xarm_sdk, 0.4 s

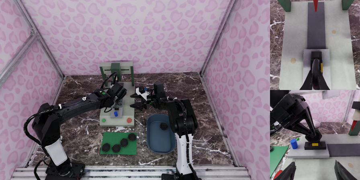R 396 -10 126, -11 99 -13, 99 10 -2, 67. L 374 89 136, 55 6 -83, 9 -100 -1, 10. Camera -123 -116 898, 62 10 -78, 12 -99 -3
right.set_servo_cartesian([395.8, -10.0, 126.1, -169.5, -82.6, 85.6])
right.set_gripper_position(604)
left.set_servo_cartesian([374.4, 89.1, 136.2, -179.0, -33.8, 4.8])
left.set_gripper_position(92)

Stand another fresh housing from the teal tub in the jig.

right.set_servo_cartesian([395.9, -10.0, 126.0, -169.6, -82.5, 85.7])
right.set_gripper_position(610)
left.set_servo_cartesian([378.2, 87.9, 121.1, -179.3, -34.0, 4.9])
left.set_gripper_position(4)
